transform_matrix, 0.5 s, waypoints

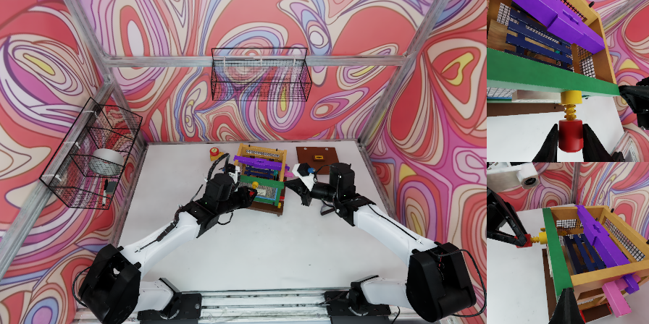R 335 -95 222, 47 82 -32, 88 -47 7, 0. L 311 31 204, 57 -65 -51, -23 -72 66, 21. Camera -119 63 905, 63 -1 -77, -2 -100 -1
right matrix: 0.090 0.880 0.466 0.335 0.316 -0.469 0.824 -0.095 0.944 0.073 -0.321 0.222; gripper: 0.000
left matrix: 0.791 -0.229 0.567 0.311 0.257 -0.716 -0.648 0.031 0.555 0.659 -0.508 0.204; gripper: 0.021

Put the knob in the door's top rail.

right matrix: 0.120 0.890 0.440 0.329 0.326 -0.454 0.829 -0.091 0.938 0.044 -0.345 0.211
left matrix: 0.734 -0.231 0.638 0.330 0.304 -0.729 -0.614 0.030 0.607 0.645 -0.465 0.214; gripper: 0.000
